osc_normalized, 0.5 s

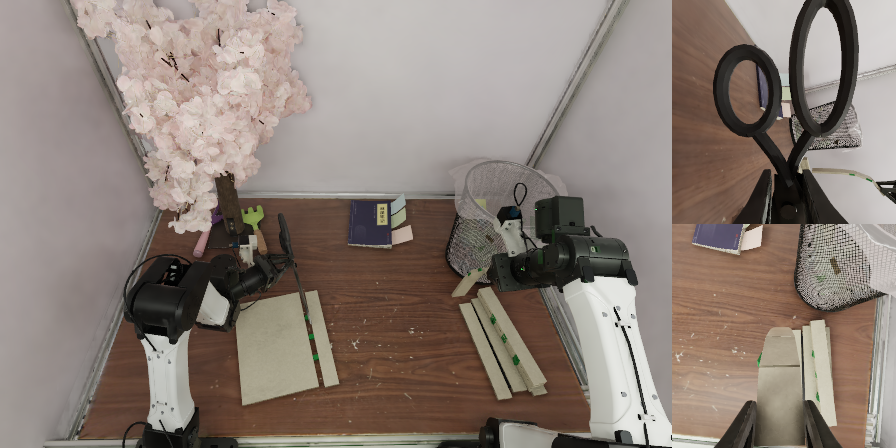R 271 -309 277, 48 6 -88, 15 -99 1, 32. L 431 132 88, 64 -76 -11, -15 -26 95, 22. Camera -148 24 888, 66 -1 -75, 0 -100 2

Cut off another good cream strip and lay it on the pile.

[0.106, -0.343, 0.014, -0.001, -0.004, 0.027, 1.00, 0.033, 0.036, 0.003, 0.028, -0.010, 0.041, 1.00]
